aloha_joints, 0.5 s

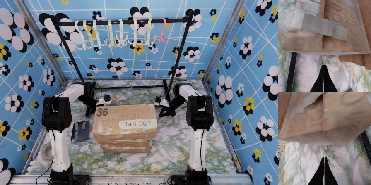R joints 2 130 98 -76 -41 -87, 367 -184 62, -25 65 -72, 94 -2 -35, 0. L joints -4 128 99 -72 40 83, 376 172 74, -20 -63 -75, -96 -2 28, 0. Camera -118 -51 879, 64 1 -77, 0 -100 -1
[-0.065, 2.226, 1.730, -1.263, 0.704, 1.449, 0.00, 0.029, 2.266, 1.712, -1.325, -0.723, -1.511, 0.00]

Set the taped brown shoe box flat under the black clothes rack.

[-0.052, 2.267, 1.744, -1.307, 0.749, 1.489, 0.00, 0.036, 2.261, 1.743, -1.344, -0.743, -1.526, 0.00]
